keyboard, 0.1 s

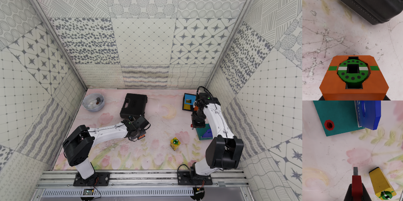R 284 719 376, 0 100 0, -12 0 -99, 11. L -81 824 379, 8 91 40, 90 -24 36, 52. Camera 878, 0 78 63, 100 -1 0

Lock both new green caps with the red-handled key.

R> x11 L> a7 f1 k3 q3 x12
